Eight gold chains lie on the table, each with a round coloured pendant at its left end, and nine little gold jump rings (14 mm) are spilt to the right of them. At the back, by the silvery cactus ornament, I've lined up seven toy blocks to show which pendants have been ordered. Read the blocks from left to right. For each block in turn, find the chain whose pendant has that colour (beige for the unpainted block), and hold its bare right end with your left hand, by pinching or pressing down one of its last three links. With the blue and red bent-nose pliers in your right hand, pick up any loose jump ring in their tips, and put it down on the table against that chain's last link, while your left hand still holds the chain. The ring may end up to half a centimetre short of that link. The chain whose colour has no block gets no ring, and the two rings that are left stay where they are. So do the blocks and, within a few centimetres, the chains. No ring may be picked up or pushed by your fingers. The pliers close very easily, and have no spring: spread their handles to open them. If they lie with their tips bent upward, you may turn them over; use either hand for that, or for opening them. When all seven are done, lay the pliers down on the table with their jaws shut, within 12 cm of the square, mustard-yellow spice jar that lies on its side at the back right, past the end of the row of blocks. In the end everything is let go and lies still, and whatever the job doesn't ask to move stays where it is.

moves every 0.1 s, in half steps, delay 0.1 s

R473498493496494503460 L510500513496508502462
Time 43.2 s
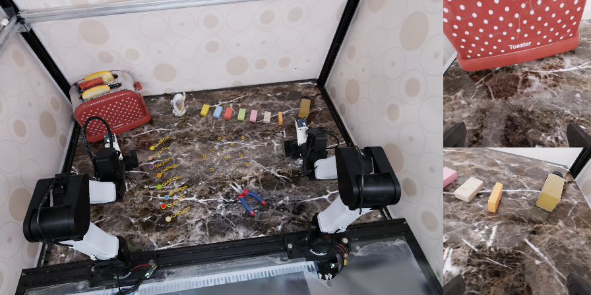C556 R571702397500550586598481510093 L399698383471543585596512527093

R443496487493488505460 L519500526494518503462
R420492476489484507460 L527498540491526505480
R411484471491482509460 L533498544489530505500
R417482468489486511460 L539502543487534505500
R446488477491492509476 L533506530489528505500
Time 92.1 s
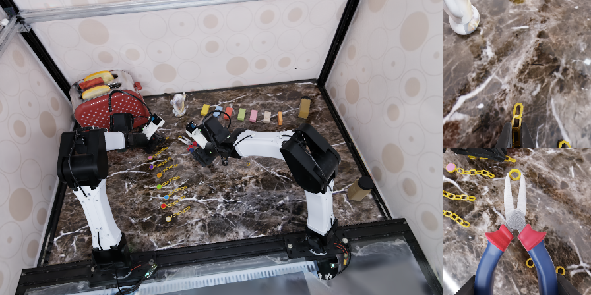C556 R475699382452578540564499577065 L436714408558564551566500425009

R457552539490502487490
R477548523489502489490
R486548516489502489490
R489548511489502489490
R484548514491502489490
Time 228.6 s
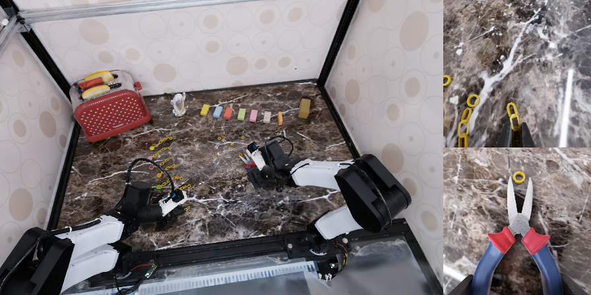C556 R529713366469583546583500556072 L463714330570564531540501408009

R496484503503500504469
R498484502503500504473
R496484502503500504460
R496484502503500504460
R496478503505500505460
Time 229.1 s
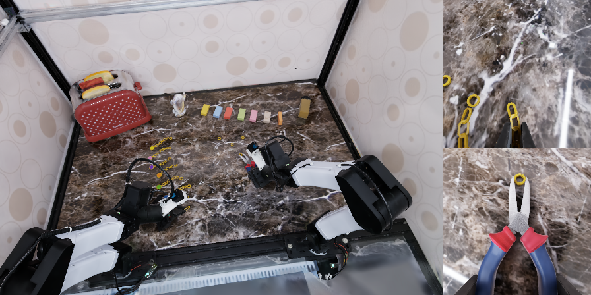C556 R529713366469583546583500556065 L463714330570564531540501408009

R495472505507500507490
R493468507509500507490
R493470509511500507490
R493474509509500507490
R493478507507500505490
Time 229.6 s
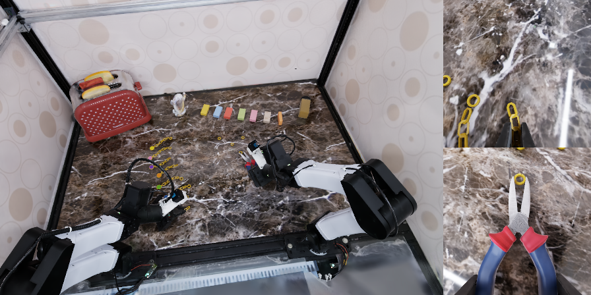C556 R528710366468581548583500556065 L463714330570564531540501408009

R493480509505500505490
R493482507505500505490
R495482509505500505490
R493482509505500505490
R493482509507500505490
R493484509505500505490
R493486507505500505490
R495490507
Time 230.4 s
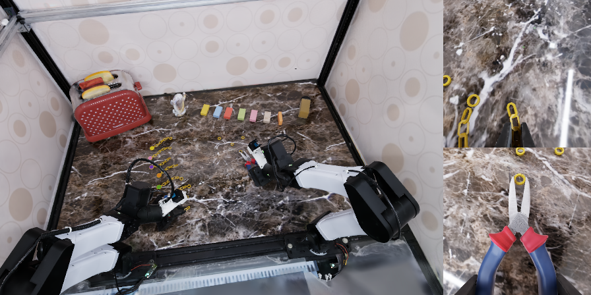C556 R528708366467580549583500556065 L463714330570564532540501408009

R495492505
R495494505
R495494505
R498496504
hold
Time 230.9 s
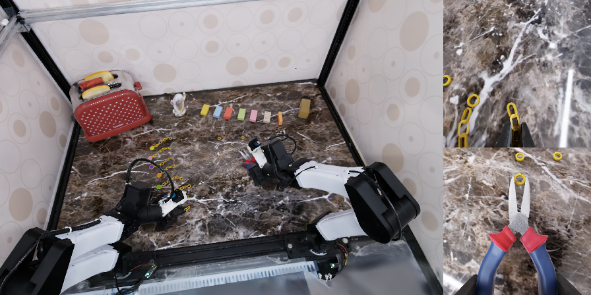C556 R528708367466579551583500556065 L463714330570564532540501408009

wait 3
R477494487502490500490
R455486474504482502490
R434480460504474502490
R427478451503470504490
R429478451503470504490
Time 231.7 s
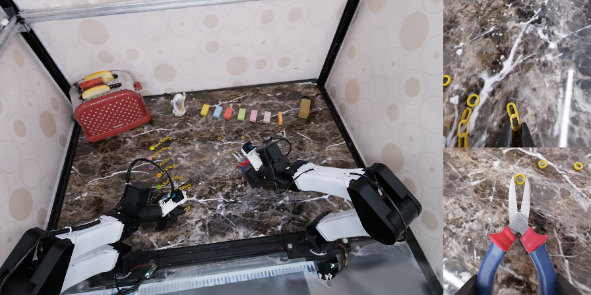C556 R521706363460578549577500564065 L463714330570564532540501408009

R434482446502470502490
R435484440502470502490
R437488438500470500490
R442494433498470498490
R446498431498472498490
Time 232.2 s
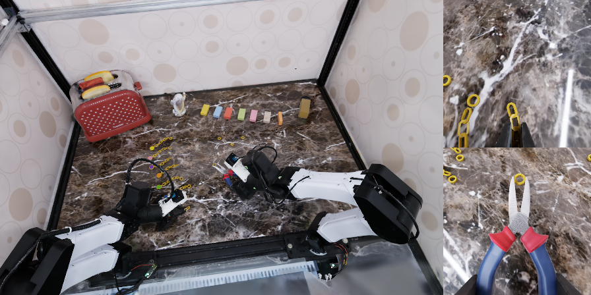C556 R508703351449576540561500579065 L463714330570564532540501408009

R450504428497472496490
R459514425495472491490
R463520425495472489490
R468526428493474487490
R482524449495482487490
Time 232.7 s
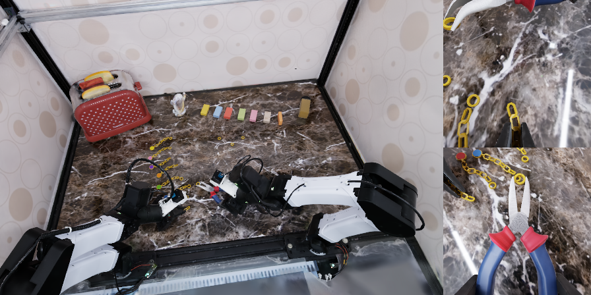C556 R497703336441576528543500590065 L463714330570564532540501408009

R487522458495486489490
R490518463497488490490
R491520461497486490490
R492518465497488490490
R496524479497494488490
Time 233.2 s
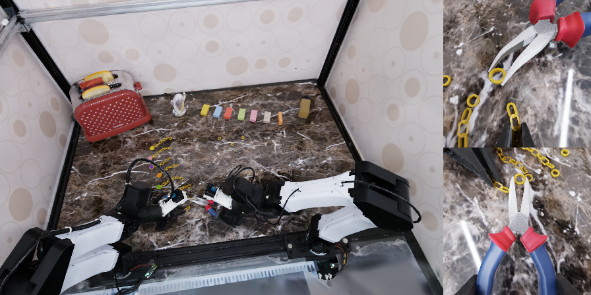C556 R494705327441578520532501595065 L463714330570564532540501408009

R499528490498496486490
R502530496496500485490
R504530498496500485490
R504528498498500486490
R502528498498500486490
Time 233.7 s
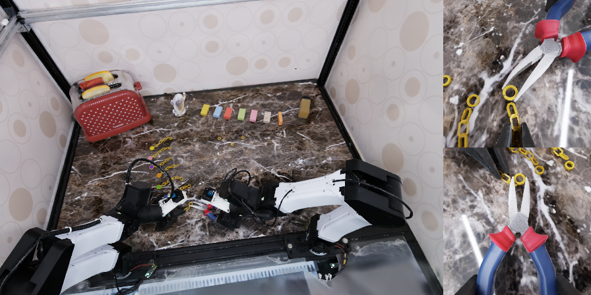C556 R493708325444581518531501595065 L463714330570564532540501408009

R504524497497500488490
R504518497497500490490
R506514497499500492490
R506514497499500492490
R506514497499500492490
R506514497499500492490
R506512497499500492490
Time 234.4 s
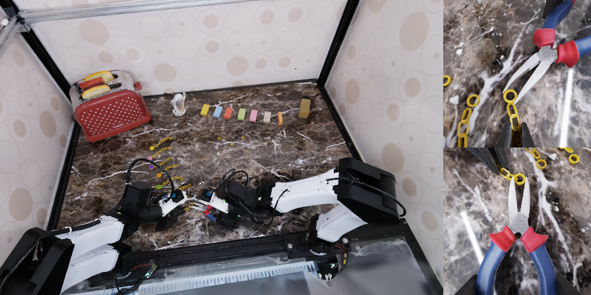C556 R493710325446583517531500595065 L463714330570564532540501408009

R504508497
R504504498
R504504498
R504504498
R504504498
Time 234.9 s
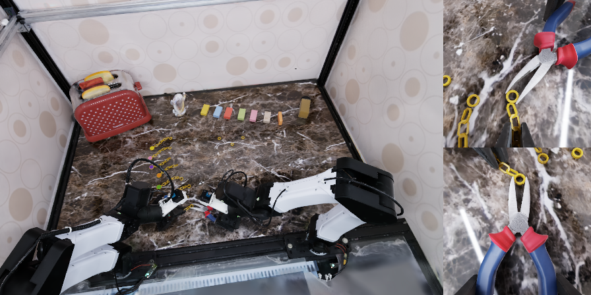C556 R493711325448584517531500595065 L463714330570564532540501408009

R502504498
R502504498
R502504498
R504504498
R502504498
R502504498
R502490498502498504490
R502474498503498510490
R502482498501498508490
R502490498502498504490
R502502500500500502490
R502508500500500498490
R500512500
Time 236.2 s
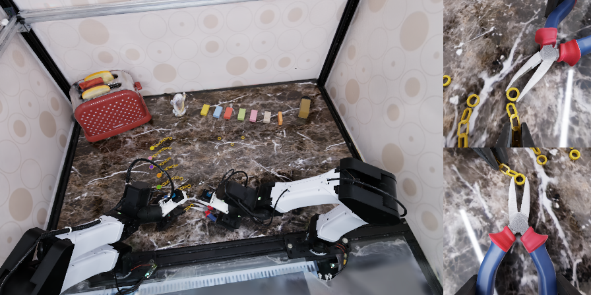C556 R494710325448584517531500595065 L463714330570564532540501408009

R500510500
hold
hold
hold
R498500502500500502514
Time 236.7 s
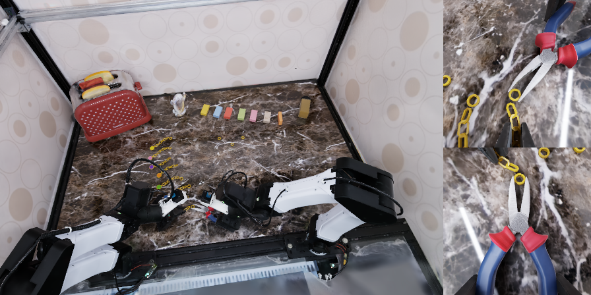C556 R494712325449585517531500595065 L463714330570564532540501408009

R498500502500500502513
R498500500500500502511
R502502500
R504504498
R506506499
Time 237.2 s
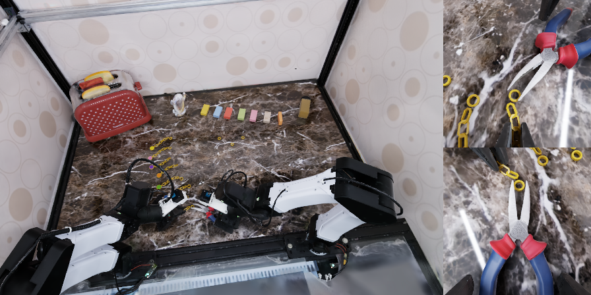C556 R493711325448583517531500595077 L463714330570564532540501408009

R500476500501500506500
R492446503506500517500
R492444503506500519490
R494452503504500517490
R500476500501500508460
R502488500502500502460
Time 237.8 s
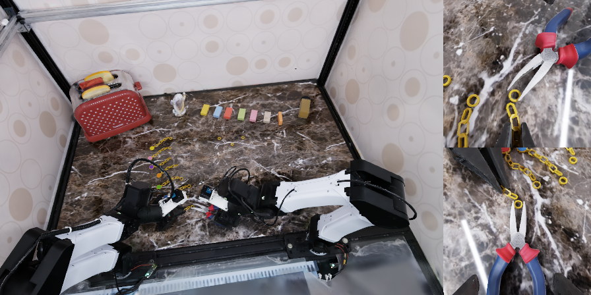C556 R491704326441578519531500595059 L463714330570564532540501408009

R506504499500500498460
R508516499499500494479
R512538497496500485489
R519558496494500479500
R519554496494500481500
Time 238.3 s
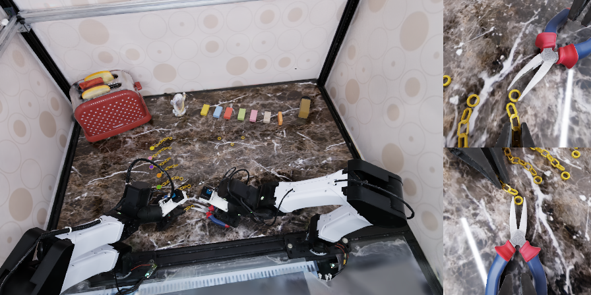C556 R492707325444581518531500595008 L463714330570564532540501408009

R515538496496500485500
R508520497497500492511
R506514499499500494511
R504506500498500496517
R502502500500500498511
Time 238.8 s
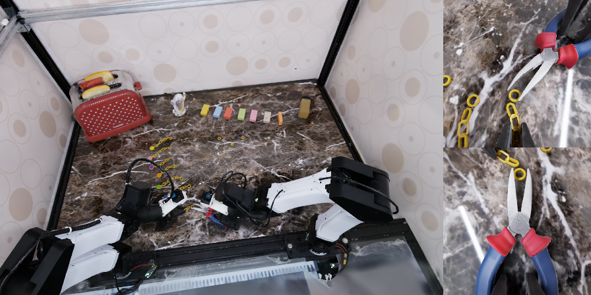C556 R494714325450585516531500595021 L463714330570564532540501408009

R502498500500500500514
R500496502500500500509
R500494502500500502505
R500492502
R493464505505498511493
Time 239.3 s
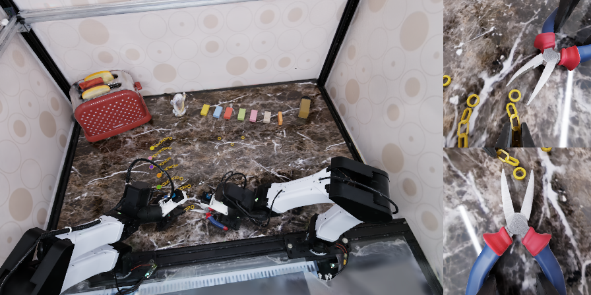C556 R494714325450585516531500595037 L463714330570564532540501408009

R485436508508498521493
R486428514509494523500
R493438521510492519500
R505464529507486509511
R510482533508482503511
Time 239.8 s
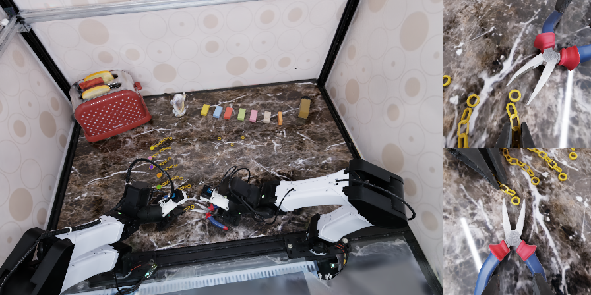C556 R492705327442579519530499595033 L463714330570564532540501408009

R511492529506478499507
R509498523505476495500
R509514509499480492500
R506524501495484487500
R505528495495488487500
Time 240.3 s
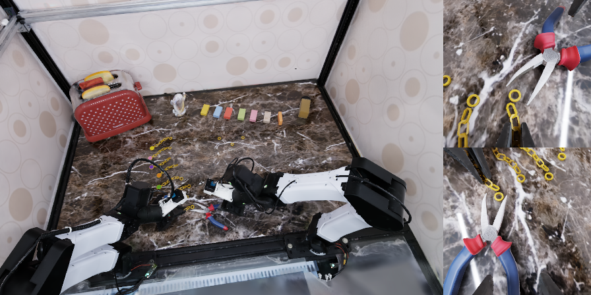C556 R495706333442580516523497597042 L463714330570564532540501408009

R500516496497492492500
R498508498497494496500
R498506500497496496500
R500508500497496496500
R500508502497496496500
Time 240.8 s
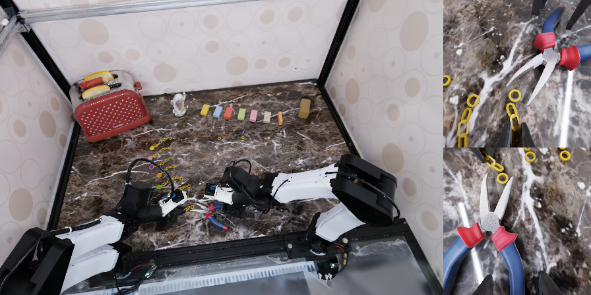C556 R496712332447584512519498598042 L463714330570564532540501408009

R498504502496496498500
R498504502496496498500
R498504500497496496500
hold
R496496502
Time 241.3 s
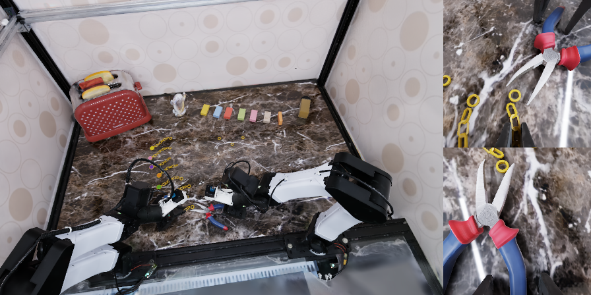C556 R497714332449586511519499598042 L463714330570564532540501408009

R498496502
R498496502
R498496502
hold
hold
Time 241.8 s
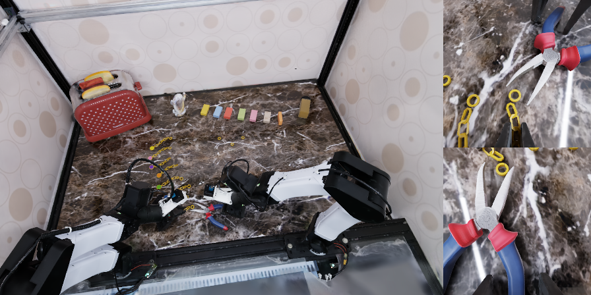C556 R497714332450586510518499598042 L463714330570564532540501408009

hold
hold
hold
hold
R500500500500502502484
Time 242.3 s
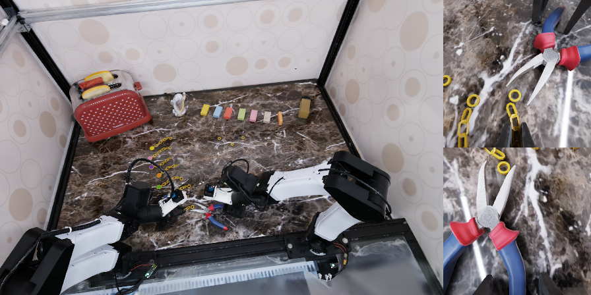C556 R497714332450586509517500599042 L463714330570564532540501408009

R500500500500502502484
R500500500500502502477
R500500500500500502485
R500500500500500500493
hold
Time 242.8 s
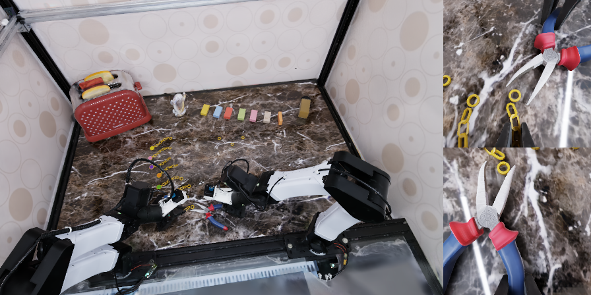C556 R497714332450586509517500598014 L463714330570564532540501408009

hold
hold
R498500500500500502487
R498498500502500502487
R496486502503500506487
R492472503505500511490
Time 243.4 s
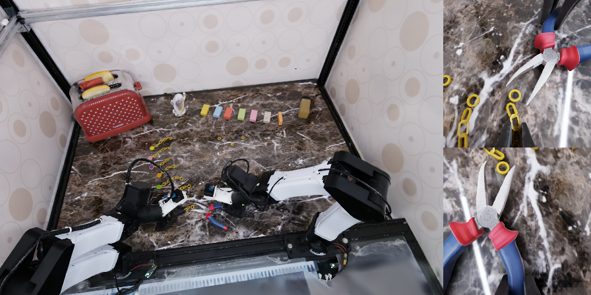C556 R497714332450586509517500598013 L463714330570564532540501408009

R489460505507500513490
R485450506510500517490
R487458507508500515490
R492472503505500511490
R494482503503500506490
R494484501503500506490
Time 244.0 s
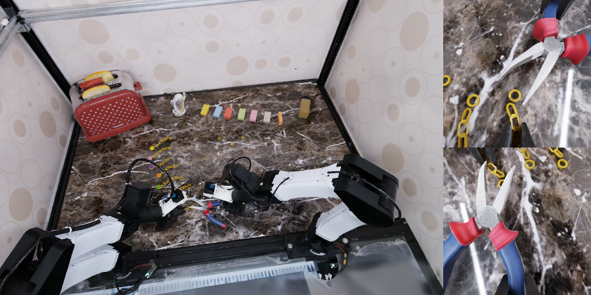C556 R496709333446583511517498598013 L463714330570564532540501408009

R494484501503500506490
R496484502503500506490
R496486502503500504490
R496490502
R496496502
R498498504
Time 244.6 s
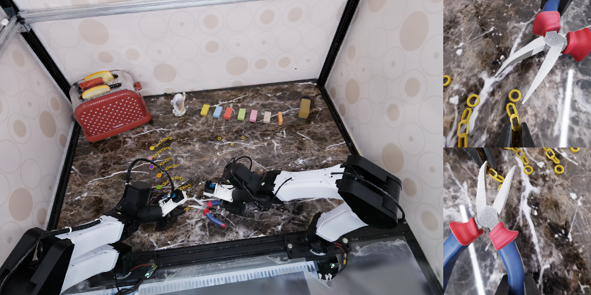C556 R495708333444582512517497598013 L463714330570564532540501408009

R498498504
R498498504
R498498502
R498498502
R498498504
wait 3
R505492529500510502490 L500498502500500498514
R509486556502518502490 L500496502500500498514
R519480579502526502490 L501488508506500497509
R519476589503530504490 L500478516514498498500
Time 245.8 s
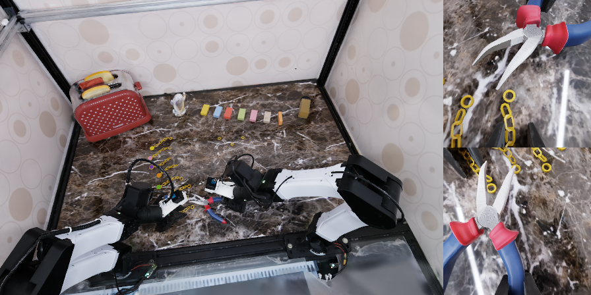C556 R497707338444582516523497597013 L464714329571564529539499408022

R524478587502528502490 L501470522519498496500
R519488561500520500490 L501470522519498496500
R523492559498520498490 L506454533525498493500
R531500560497522496490 L511438540534498488500
R540504571495526493490 L515422546540498485500
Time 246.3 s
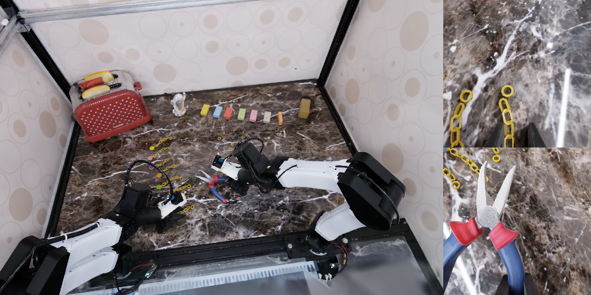C556 R501702353446579528540495591013 L463713328571564531539501408022

R533506556495522493490 L515428544538498486500
R536508553493522493490 L513430542536500486517
R544512554493522493490 L514430538534500486517
R553516565491526493490 L514424538536500486509
R542514551491522493490 L514428536534500486500
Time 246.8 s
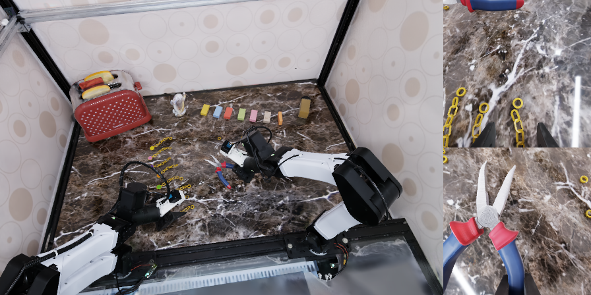C556 R509702366452580536555494584013 L464707331573557538540510409039

R543516545491520493490 L508438549525500491517
R549520546489522493490 L503448561518500498517
R560526554487526492490 L503446575514500500509
R551524542489520495490 L507438571521502496500
R543520531489516495490 L504436583521504496500
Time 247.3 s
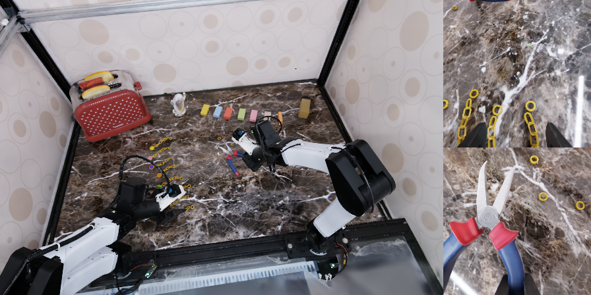C556 R520705378461583541568495573013 L463706335570560538542509410055

R537520525491514495490 L496438598521506496500
R539520529489516495490 L492440614516506498500
R532530516487512494490 L488448617518506498500
R522540503485506492490 L485452611521508496500
R509546489483502492490 L481452610521508496500
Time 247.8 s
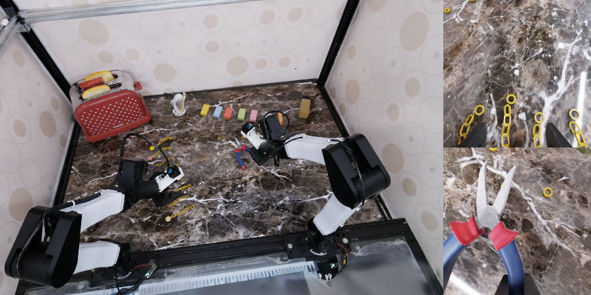C556 R527707383467585542574496567013 L459705349567565536543506410055

R505538489485500494490 L475458610521508494500
R503524492489500495490 L473460610523508495500
R503514494492500497490 L469466605523508493500
R500510496492500497490 L482464578523508493500
R502512496492500497490 L481462572523508493500
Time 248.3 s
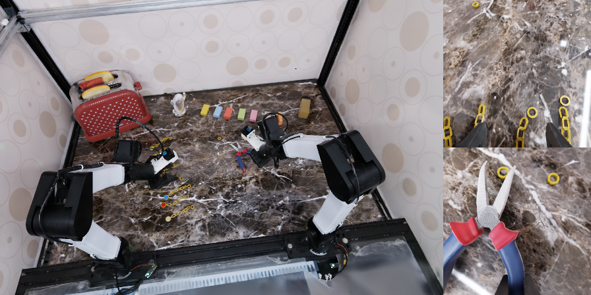C556 R527711383469587539575497566013 L452706365566566535543504410055

R503512494492500497490 L482462568525508493500
R503510494494500497490 L477462576525506493500
R503508492 L477464572525504493500
R500504496 L484464563523504495500
L492468549521504494500
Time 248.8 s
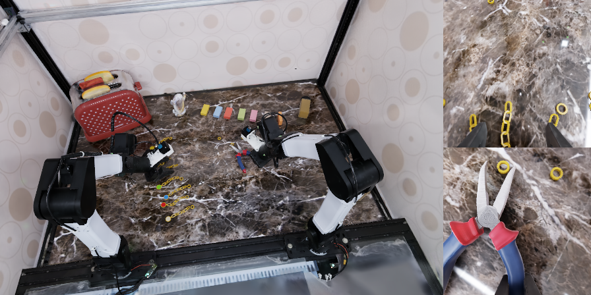C556 R528712382470588537575498567013 L448707372567566535542505409055

L495472542519504494500
L498478536517504494500
L498480536515504494500
L498480536515504492500
L497478538517502492500
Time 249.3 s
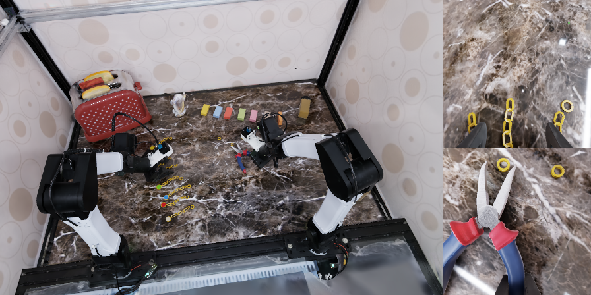C556 R528712382470588536575498567013 L448710372567567532541502409055

L497472540519502492500
L497466542521502492500
L497462542523502493500
L497462542523502495500
L497462542523502495500
L497462542523502495500
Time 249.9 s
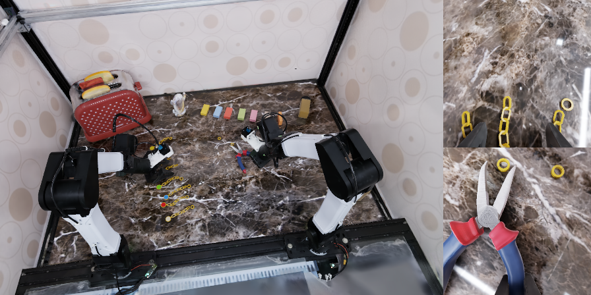C556 R528712382470588536575498567013 L448712372567567531541500409055

L497466540521502494500
L501474528517502496500
L502486516510502497500
L501494506
hold
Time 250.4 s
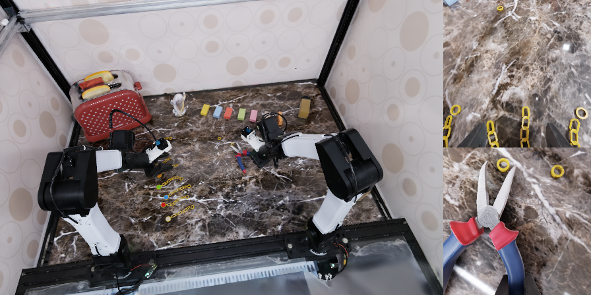C556 R528712382470588536575498566013 L447707377570562536540508409055

hold
hold
R500498500500500502520 L498510498496500502484
R500498502500500502520 L497518496494502501484
R492474503509504505524 L497526492490502501477
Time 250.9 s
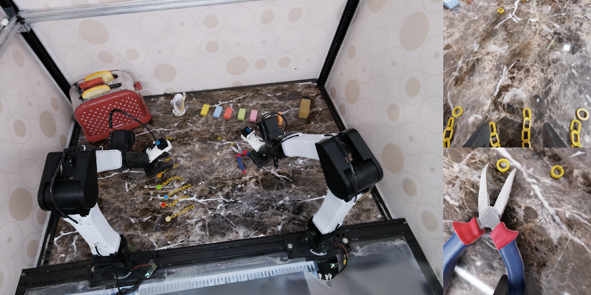C556 R528712382470588537575498566024 L447707378570562536540508409045

R486456500515506510508 L497534488486500500486
R475448491518512514519 L500534484486500500492
R464450480520518519515 L502530484486500498500
R465476470514520518540 L502526486488500499500
R473496471508524515539 L502524486490500499500
